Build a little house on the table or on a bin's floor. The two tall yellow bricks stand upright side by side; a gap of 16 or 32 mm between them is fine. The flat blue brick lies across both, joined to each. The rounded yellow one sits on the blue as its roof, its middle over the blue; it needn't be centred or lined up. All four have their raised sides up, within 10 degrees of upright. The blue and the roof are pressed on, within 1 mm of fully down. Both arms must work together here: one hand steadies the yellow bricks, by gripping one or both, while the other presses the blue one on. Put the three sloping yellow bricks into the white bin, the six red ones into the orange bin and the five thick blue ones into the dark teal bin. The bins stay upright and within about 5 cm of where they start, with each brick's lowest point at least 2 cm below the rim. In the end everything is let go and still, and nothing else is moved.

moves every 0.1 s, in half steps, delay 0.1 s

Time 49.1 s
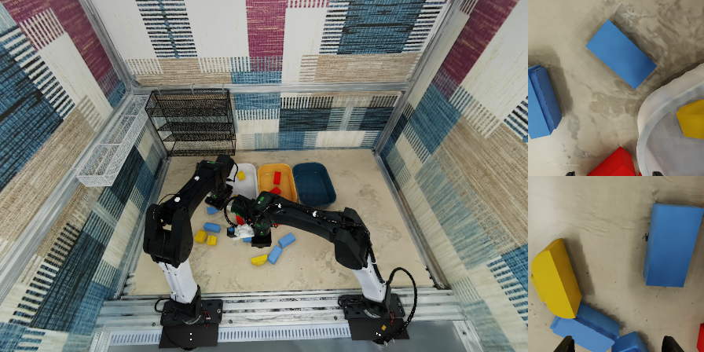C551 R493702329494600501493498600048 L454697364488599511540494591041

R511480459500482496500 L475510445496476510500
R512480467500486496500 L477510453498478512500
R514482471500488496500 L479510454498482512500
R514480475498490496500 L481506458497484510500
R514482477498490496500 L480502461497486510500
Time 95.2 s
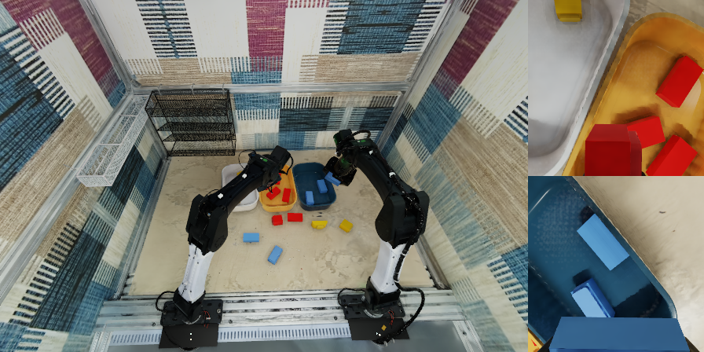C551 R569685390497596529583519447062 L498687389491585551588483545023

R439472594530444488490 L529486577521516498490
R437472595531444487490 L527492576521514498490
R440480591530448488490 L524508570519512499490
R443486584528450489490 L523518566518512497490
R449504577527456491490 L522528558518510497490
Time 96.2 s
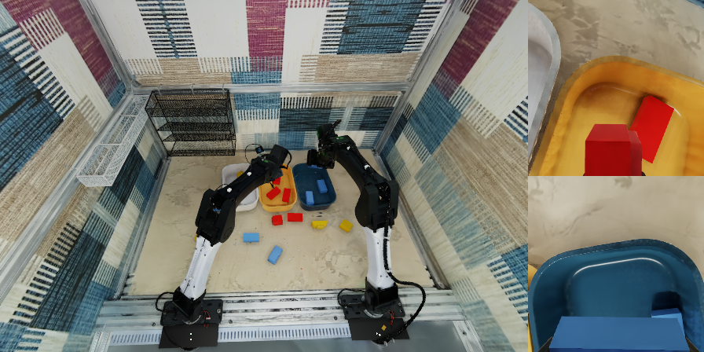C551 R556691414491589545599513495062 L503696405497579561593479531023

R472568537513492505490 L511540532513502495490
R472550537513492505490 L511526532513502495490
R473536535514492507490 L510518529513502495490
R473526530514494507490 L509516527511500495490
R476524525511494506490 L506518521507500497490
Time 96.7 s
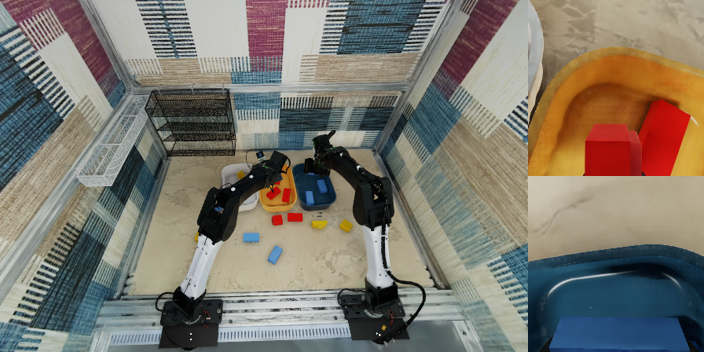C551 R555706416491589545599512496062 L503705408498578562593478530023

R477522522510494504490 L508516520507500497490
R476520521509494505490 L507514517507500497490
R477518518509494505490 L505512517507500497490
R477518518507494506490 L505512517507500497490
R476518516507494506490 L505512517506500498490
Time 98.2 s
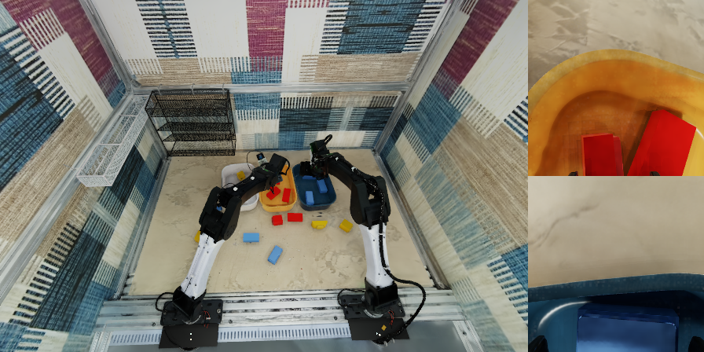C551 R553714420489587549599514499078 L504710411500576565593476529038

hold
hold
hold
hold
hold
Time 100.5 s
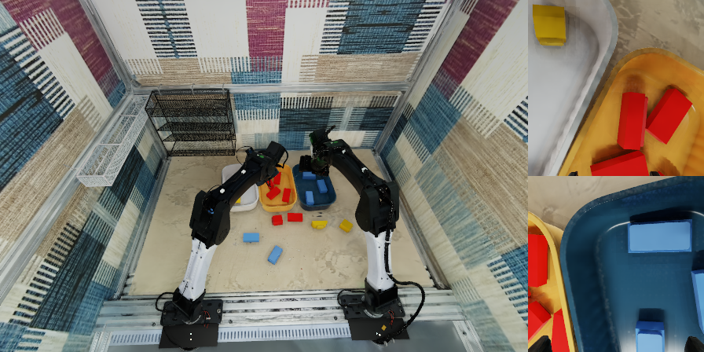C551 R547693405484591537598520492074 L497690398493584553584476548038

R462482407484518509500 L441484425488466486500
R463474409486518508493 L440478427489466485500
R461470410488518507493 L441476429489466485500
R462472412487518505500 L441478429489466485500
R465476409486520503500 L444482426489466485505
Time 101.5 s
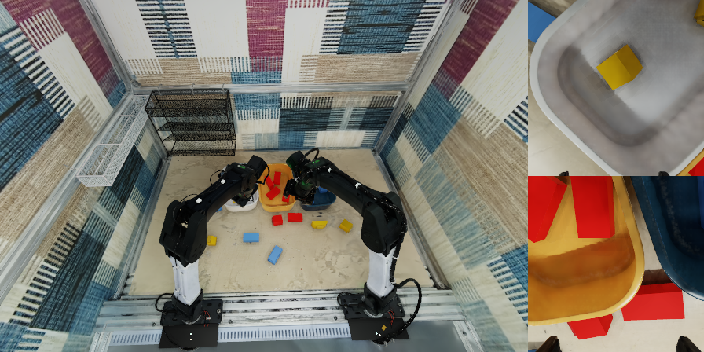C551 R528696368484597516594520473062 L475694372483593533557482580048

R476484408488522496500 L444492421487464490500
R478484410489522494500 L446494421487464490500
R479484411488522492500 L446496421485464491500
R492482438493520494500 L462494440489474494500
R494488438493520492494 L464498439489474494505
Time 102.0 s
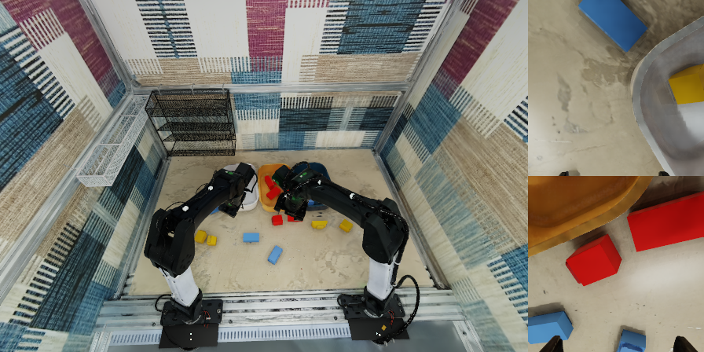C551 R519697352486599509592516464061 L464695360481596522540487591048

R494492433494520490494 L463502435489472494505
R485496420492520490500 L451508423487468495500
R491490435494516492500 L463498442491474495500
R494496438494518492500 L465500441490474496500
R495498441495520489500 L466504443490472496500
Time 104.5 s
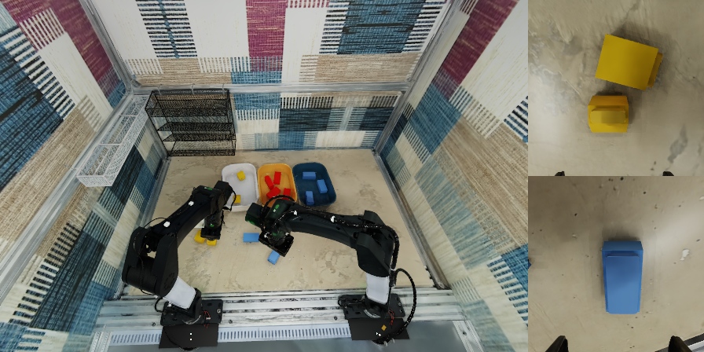C551 R507703323499600500583501445055 L447703338479598501503500600053

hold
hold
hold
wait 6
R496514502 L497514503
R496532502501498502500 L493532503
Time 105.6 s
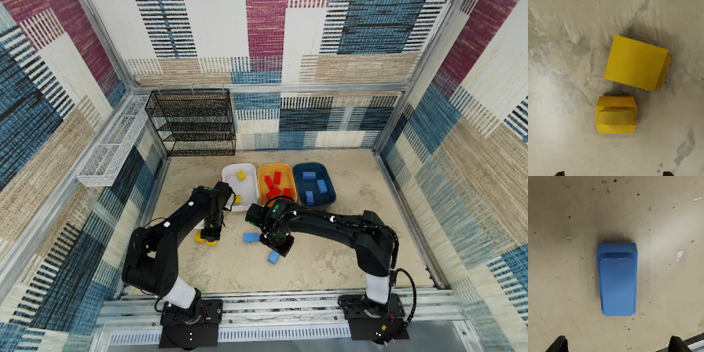C551 R508703322500600500583500445055 L447703337479598500503501600053

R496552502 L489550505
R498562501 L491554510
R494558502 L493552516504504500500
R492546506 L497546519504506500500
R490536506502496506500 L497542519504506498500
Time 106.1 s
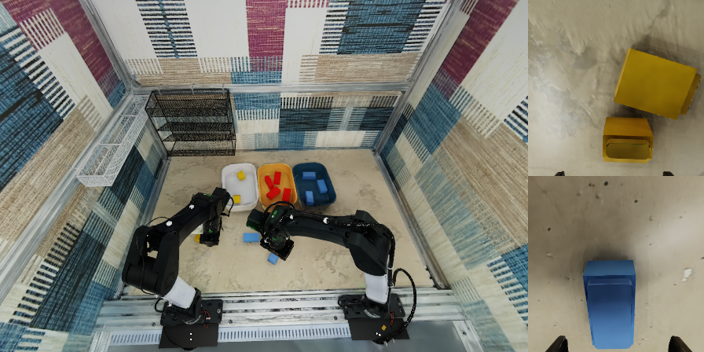C551 R509712322501600499583498445055 L445711336479598499501502600053

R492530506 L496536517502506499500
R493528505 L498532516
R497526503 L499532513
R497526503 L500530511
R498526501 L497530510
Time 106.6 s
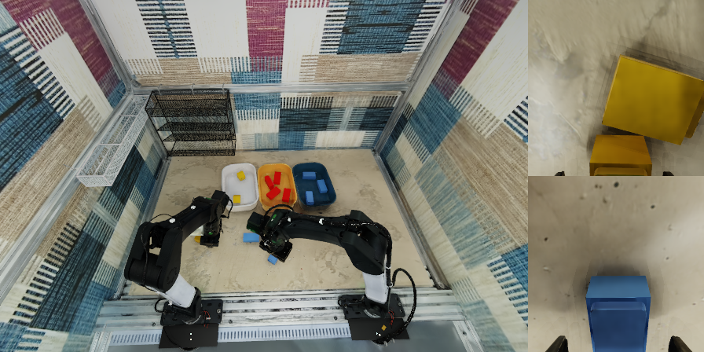C551 R508716322500600500584500445055 L444715337480598500502500600053

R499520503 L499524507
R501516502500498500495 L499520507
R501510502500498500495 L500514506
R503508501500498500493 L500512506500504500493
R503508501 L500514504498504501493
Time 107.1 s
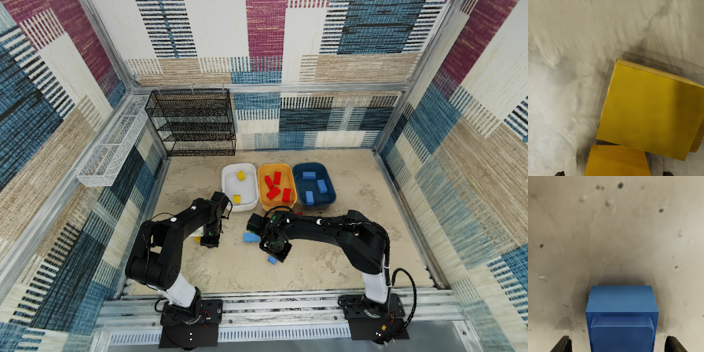C551 R507719323499600500584501445050 L444718337480598501502500600051

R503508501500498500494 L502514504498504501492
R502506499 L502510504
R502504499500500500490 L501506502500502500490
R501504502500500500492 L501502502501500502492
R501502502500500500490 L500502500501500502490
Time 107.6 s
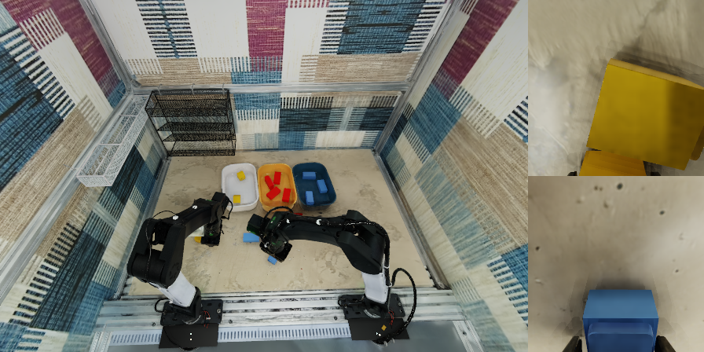C551 R507720322499600500584501446037 L444719338480598500503500600037

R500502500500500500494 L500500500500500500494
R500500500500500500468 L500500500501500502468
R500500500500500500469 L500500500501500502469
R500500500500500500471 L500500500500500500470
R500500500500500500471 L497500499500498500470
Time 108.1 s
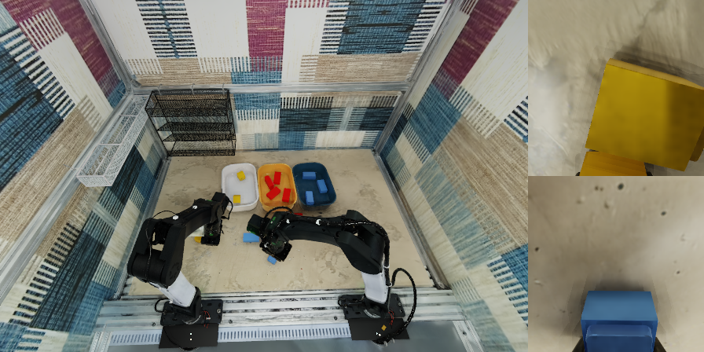C551 R507720322499600500584501446030 L444719338480598501503500600031

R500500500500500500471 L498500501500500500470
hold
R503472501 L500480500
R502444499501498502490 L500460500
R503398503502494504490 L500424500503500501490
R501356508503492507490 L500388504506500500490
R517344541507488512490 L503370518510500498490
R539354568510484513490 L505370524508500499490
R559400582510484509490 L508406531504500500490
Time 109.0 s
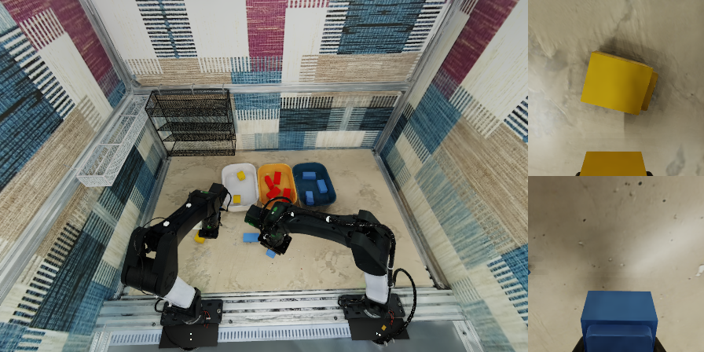C551 R507704326496600502587504450030 L445705341481598505503495600031

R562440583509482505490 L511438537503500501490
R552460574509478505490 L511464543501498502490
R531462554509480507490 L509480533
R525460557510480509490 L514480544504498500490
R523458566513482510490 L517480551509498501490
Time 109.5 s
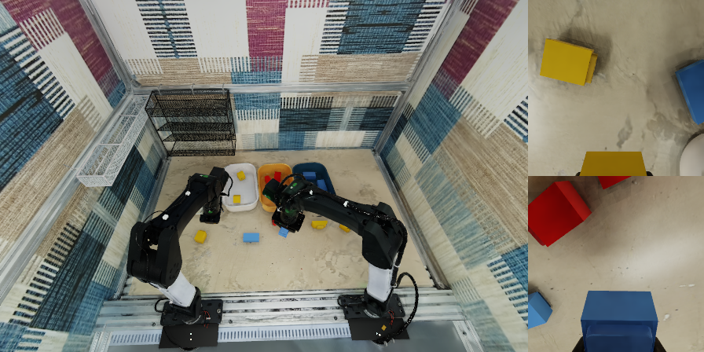C551 R518699340496600504589505455030 L447696350482598508503492600031

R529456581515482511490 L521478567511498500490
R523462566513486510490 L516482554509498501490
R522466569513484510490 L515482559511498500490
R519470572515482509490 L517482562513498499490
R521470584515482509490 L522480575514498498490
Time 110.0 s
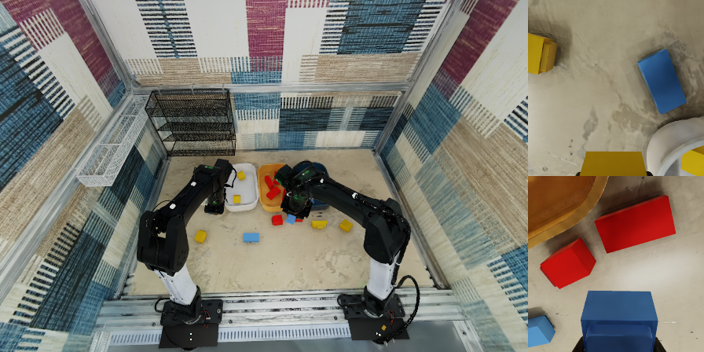C551 R525696352493599508592509462030 L450695359482598511504489599031

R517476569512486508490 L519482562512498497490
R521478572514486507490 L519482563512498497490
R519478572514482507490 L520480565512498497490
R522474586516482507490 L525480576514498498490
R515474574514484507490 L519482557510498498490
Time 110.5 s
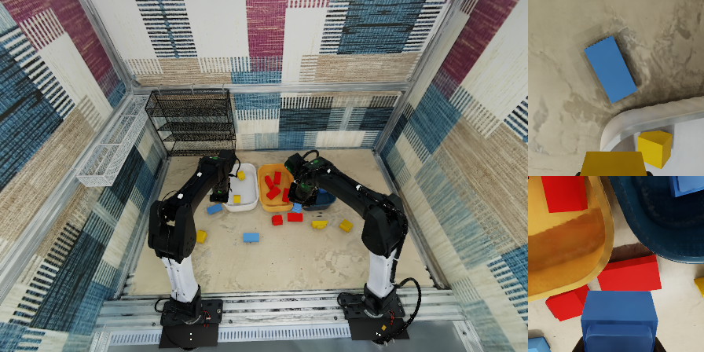C551 R532694365491599513595512471030 L454693373483597517504483598031

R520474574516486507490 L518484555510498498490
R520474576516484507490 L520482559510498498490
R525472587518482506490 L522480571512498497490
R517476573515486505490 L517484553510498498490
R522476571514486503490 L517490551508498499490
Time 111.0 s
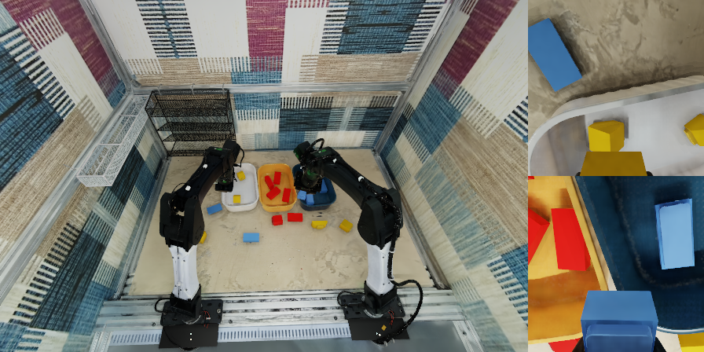C551 R538693380490598518597514479030 L457692385485596523503477597031

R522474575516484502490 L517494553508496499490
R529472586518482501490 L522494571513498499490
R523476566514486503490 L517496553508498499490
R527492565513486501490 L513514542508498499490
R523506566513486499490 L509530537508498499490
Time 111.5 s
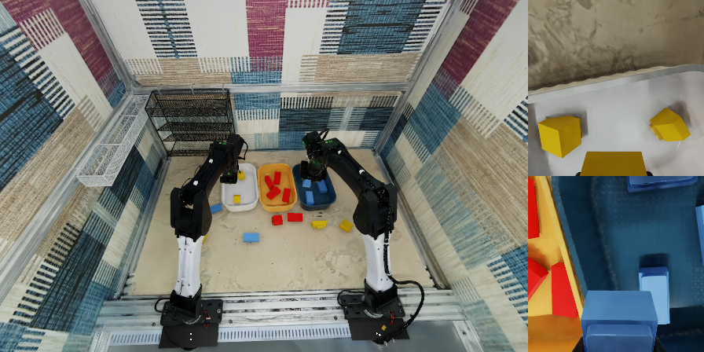C551 R545692393490596524598514487030 L461693396486595528503472596031

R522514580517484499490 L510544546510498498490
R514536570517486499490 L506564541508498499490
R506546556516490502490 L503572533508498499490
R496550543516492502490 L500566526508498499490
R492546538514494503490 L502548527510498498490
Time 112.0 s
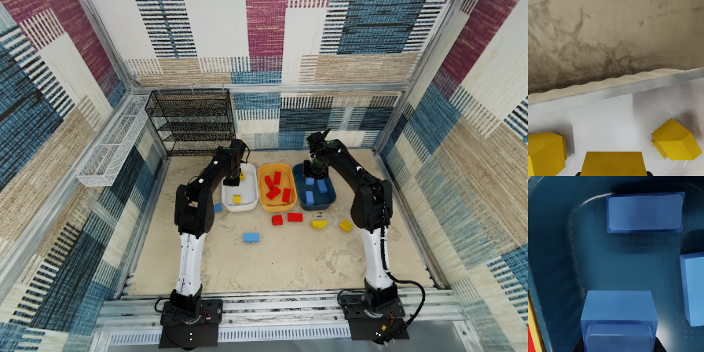C551 R549700402491596527599511494031 L462704399486595528503472596031

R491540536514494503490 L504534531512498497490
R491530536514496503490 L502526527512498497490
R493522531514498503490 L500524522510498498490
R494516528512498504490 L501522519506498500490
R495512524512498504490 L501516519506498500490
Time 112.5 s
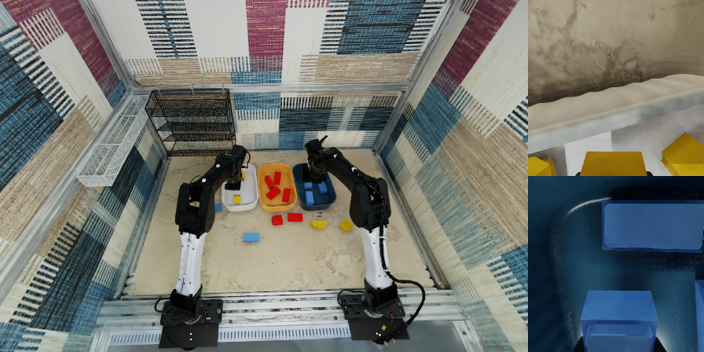C551 R549710404491595528599511497031 L462711401486594531503470595031

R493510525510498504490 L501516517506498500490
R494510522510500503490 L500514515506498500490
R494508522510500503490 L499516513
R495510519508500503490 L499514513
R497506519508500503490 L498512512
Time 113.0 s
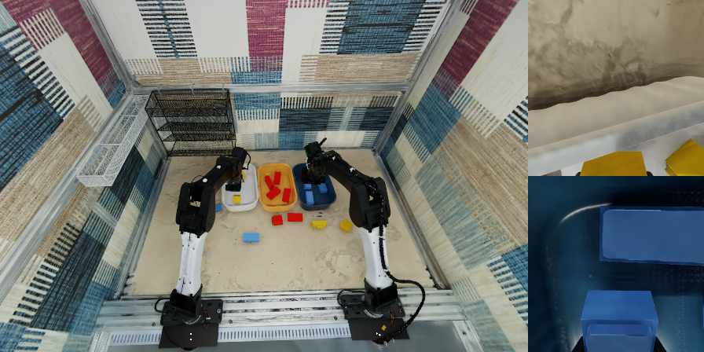C551 R549713405491595530599511498031 L462713402487594532503468595031

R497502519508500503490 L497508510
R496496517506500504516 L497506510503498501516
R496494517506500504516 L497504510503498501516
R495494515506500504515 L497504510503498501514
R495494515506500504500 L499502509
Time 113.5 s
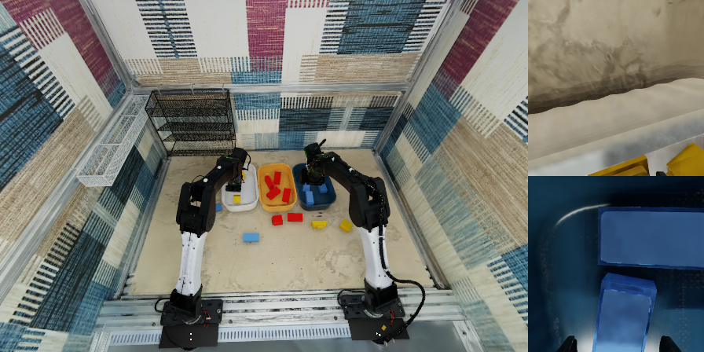C551 R549714405490595531599511498045 L462715402486594532503468595045

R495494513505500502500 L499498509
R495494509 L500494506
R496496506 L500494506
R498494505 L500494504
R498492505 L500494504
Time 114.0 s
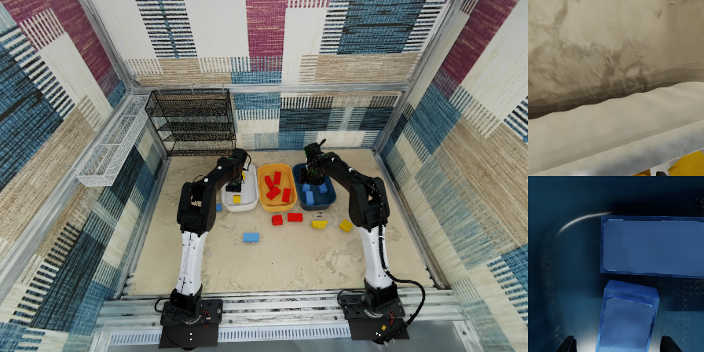C551 R548715406490594532599511498045 L462715403486594532502468595045

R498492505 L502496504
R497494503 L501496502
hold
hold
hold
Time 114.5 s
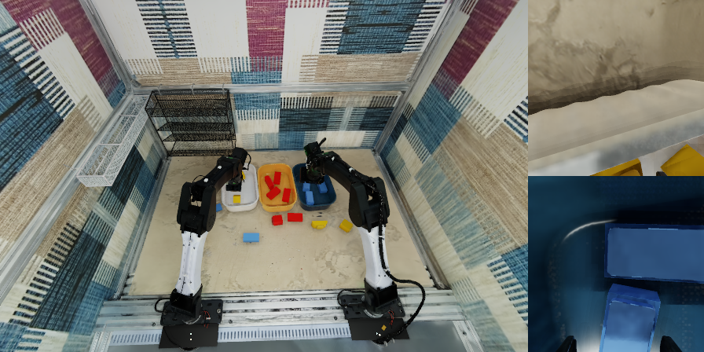C551 R548714407490594533599512498045 L462715404486593533502467594045

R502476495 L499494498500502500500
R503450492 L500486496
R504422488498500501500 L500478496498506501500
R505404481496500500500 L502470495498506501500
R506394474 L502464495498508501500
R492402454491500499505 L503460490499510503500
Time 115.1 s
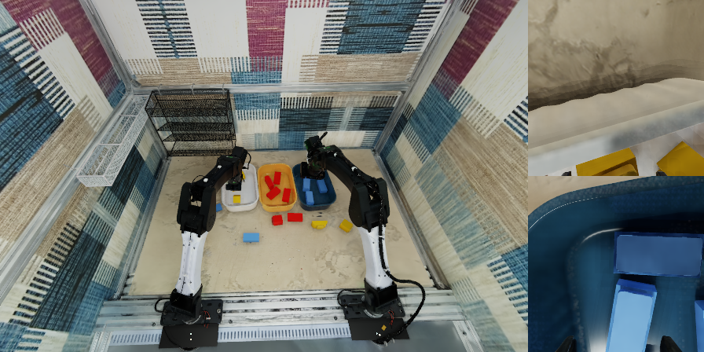C551 R548704408489593534599512499045 L462713404486593533502466594045

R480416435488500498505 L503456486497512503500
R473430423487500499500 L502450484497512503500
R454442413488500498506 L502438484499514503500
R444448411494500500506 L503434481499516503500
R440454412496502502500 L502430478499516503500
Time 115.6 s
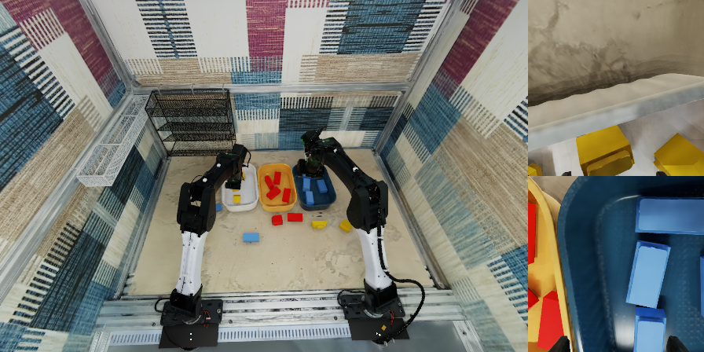C551 R544696401490596527599511499053 L462711403485594532505469595045

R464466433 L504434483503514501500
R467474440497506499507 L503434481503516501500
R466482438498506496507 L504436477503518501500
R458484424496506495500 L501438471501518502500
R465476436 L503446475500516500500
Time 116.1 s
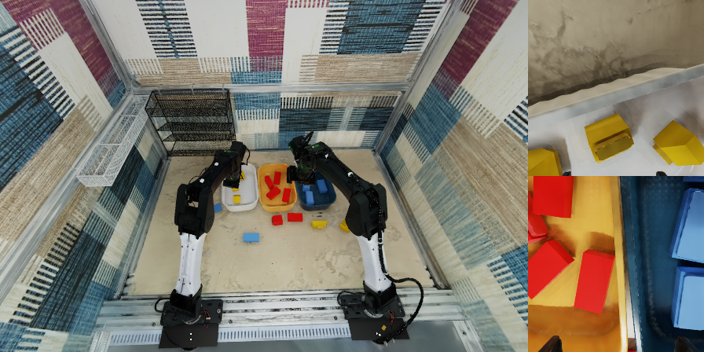C551 R532695389490597523599510500062 L461704401485594532512470595045

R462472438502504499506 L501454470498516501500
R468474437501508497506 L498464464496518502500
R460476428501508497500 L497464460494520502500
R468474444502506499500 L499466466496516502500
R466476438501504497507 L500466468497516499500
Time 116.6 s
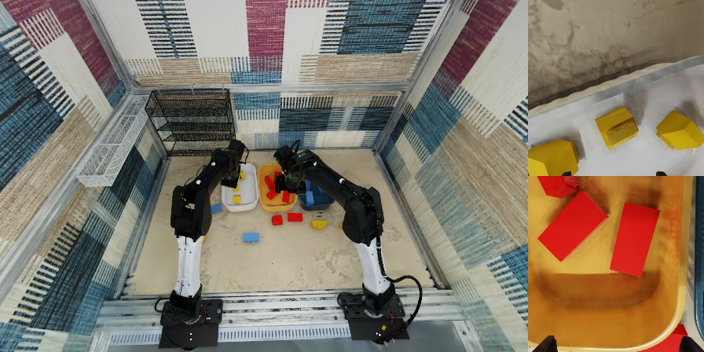C551 R521695378491597521600509500067 L461700398485594532519471594045

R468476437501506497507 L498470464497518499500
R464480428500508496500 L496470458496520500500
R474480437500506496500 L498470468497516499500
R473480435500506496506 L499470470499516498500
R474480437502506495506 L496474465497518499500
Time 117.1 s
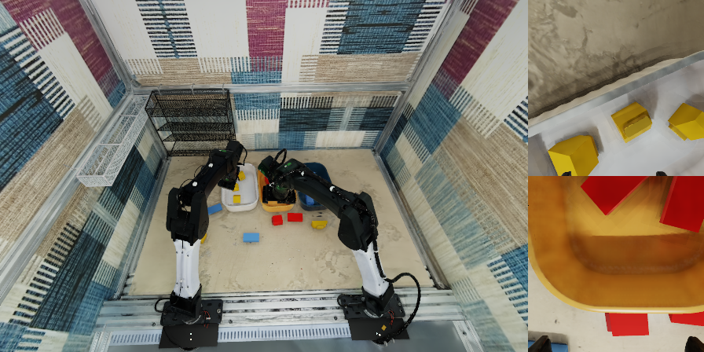C551 R510696367492598519600508501075 L459698394486594531526474593045

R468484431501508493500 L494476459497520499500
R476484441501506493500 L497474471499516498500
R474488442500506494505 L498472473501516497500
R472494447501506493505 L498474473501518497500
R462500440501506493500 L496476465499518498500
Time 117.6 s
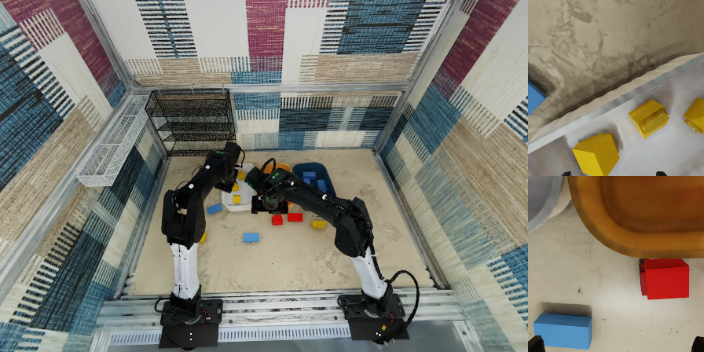C551 R501695357493598519600507501083 L458697389486595529532477592045

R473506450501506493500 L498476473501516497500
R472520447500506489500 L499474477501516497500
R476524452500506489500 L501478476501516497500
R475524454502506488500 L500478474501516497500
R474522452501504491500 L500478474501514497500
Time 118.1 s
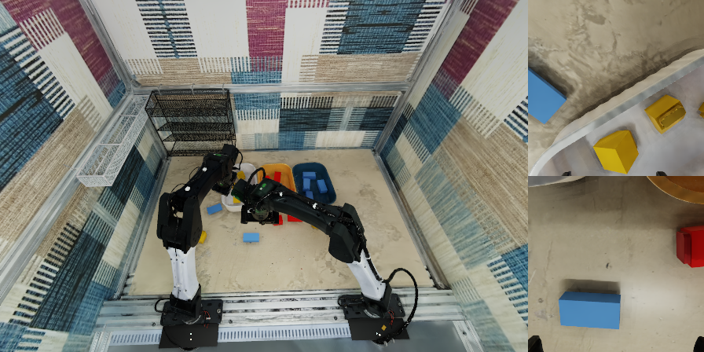C551 R493697348494598519600506501084 L456696386486595528538479590045

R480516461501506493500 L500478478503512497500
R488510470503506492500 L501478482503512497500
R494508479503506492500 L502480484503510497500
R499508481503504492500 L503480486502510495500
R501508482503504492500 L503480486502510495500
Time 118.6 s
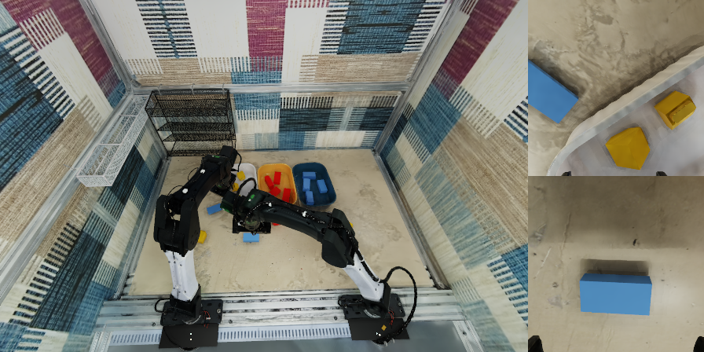C551 R485701340495598519600505501084 L455696383486595528542480589045

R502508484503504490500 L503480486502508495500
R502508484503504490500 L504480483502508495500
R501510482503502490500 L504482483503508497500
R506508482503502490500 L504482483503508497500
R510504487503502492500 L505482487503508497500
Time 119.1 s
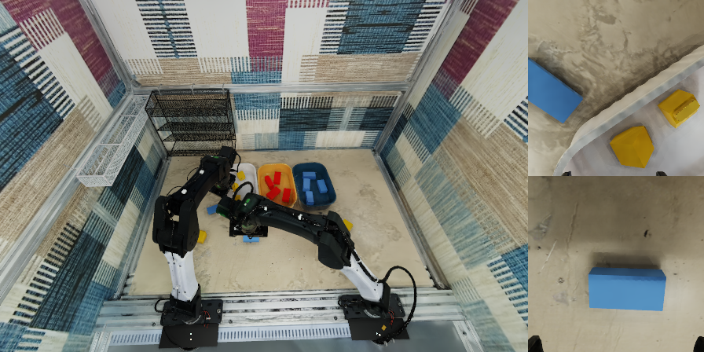C551 R483703338496598520600504500084 L455696382486595527543481588045

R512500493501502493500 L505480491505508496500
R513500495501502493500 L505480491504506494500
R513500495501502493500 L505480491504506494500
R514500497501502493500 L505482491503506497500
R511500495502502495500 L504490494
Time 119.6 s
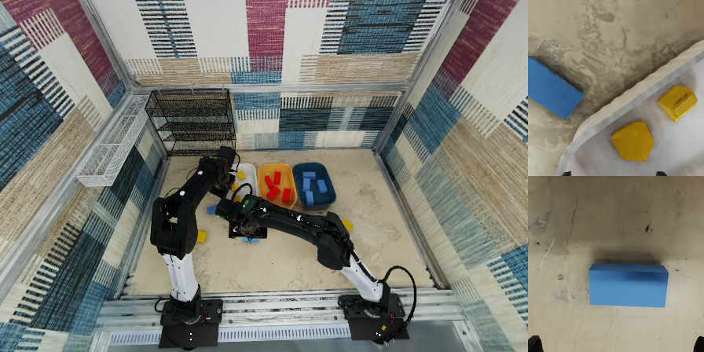C551 R483703337497598520600503500084 L455694381488595529545479587045

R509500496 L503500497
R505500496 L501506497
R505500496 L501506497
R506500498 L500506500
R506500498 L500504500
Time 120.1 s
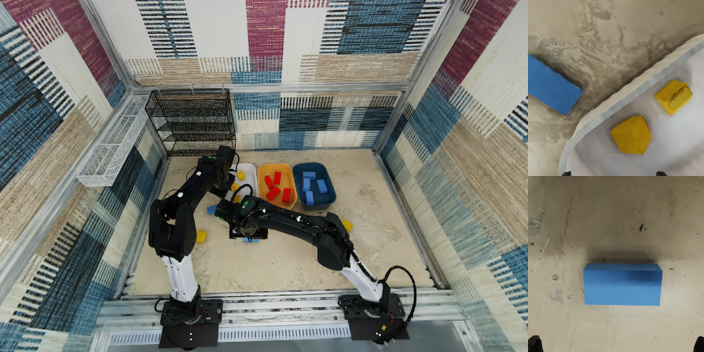C551 R484703337499598521600502499084 L455693381489595530546478586045

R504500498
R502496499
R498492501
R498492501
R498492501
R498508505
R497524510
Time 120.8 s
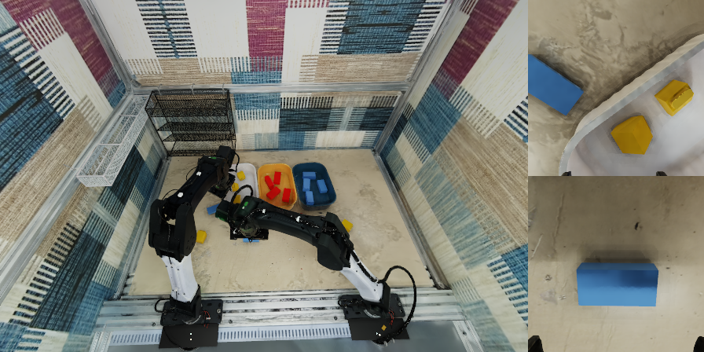C551 R484704337500598520600500499084 L455693381489595530546479586045

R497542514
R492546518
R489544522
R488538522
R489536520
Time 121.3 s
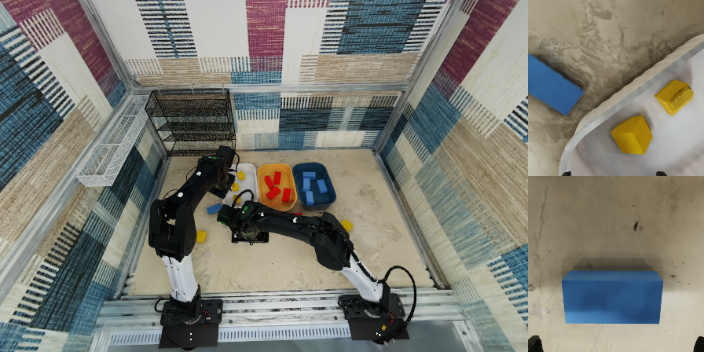C551 R485710336501598520600499499084 L455693381489595530546479586045

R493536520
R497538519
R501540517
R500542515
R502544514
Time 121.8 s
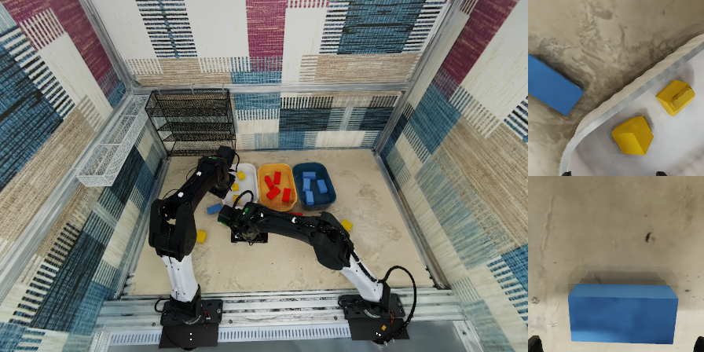C551 R484713338498598521600502499084 L455693381489595529546479586045

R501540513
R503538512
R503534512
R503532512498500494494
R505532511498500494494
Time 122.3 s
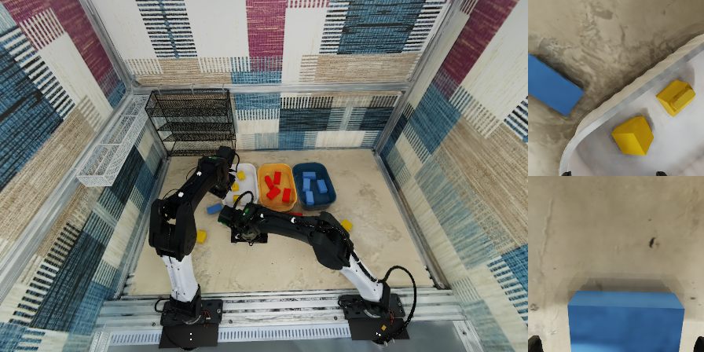C551 R483715338497598522600503499084 L455693381489595529546479586045

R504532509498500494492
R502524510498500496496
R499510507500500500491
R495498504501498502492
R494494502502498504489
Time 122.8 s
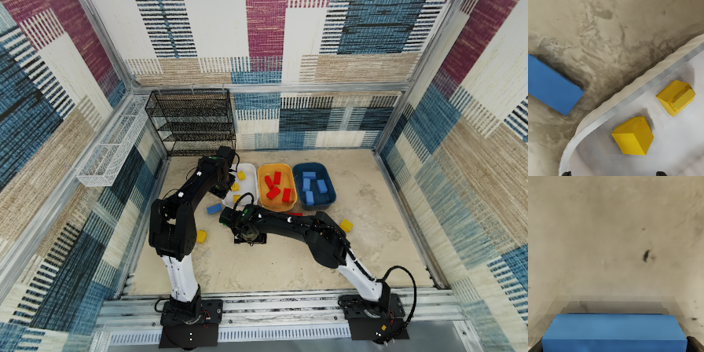C551 R484720339501598520600500499070 L455693381489595529546479586045

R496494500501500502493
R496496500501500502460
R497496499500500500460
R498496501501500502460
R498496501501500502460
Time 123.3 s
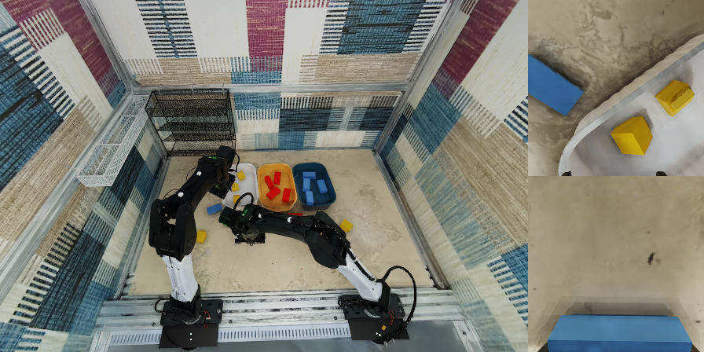C551 R484719340500598520600500500062 L455693381489595529546479586045

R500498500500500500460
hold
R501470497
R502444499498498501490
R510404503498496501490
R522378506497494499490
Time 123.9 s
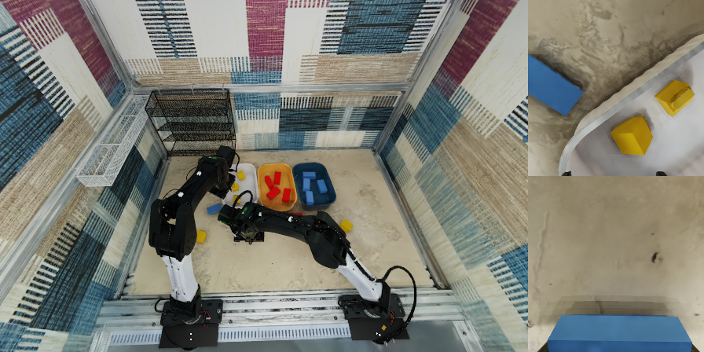C551 R483715340498598521600502500062 L455693381489595529546479586045

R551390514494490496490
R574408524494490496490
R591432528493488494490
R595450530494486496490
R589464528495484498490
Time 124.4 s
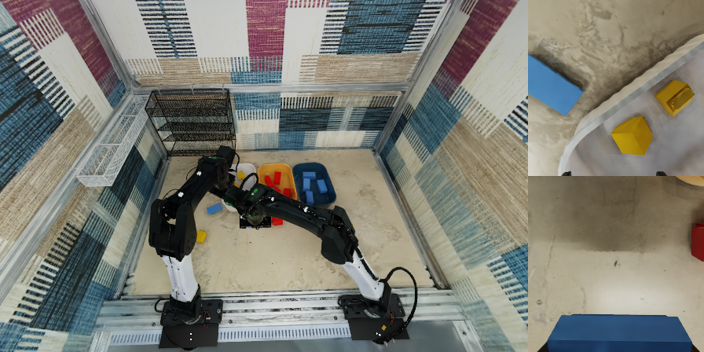C551 R491700347499598521600501503062 L455693381489595529546479586045

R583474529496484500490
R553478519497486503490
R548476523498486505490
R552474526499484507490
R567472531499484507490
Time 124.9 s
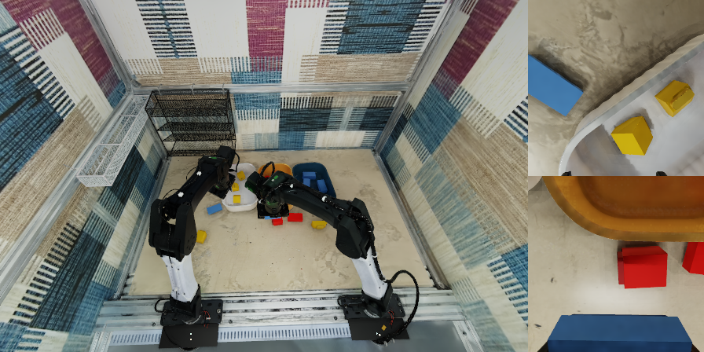C551 R507698354501599517600498509062 L455693381489595529546479586045

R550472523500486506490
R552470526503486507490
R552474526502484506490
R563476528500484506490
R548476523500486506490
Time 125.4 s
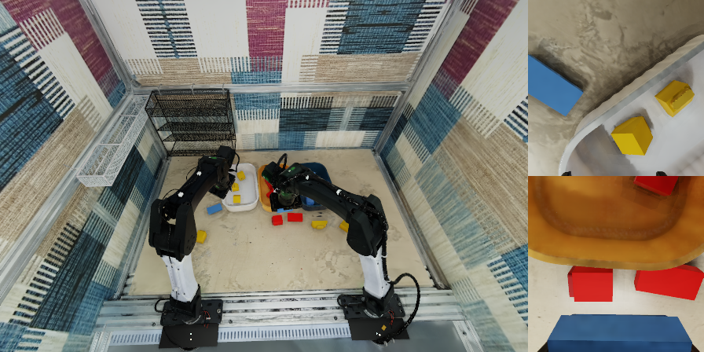C551 R519695361499599516599498515062 L455693381489595529546479586045

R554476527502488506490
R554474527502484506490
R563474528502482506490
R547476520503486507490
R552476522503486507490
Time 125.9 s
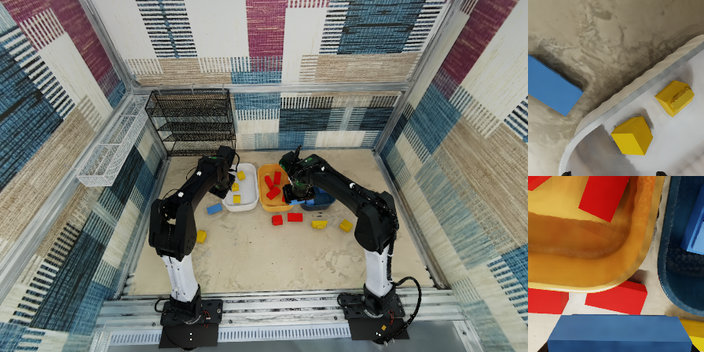C551 R532693369498599516598498519063 L455693381489595529546479586045

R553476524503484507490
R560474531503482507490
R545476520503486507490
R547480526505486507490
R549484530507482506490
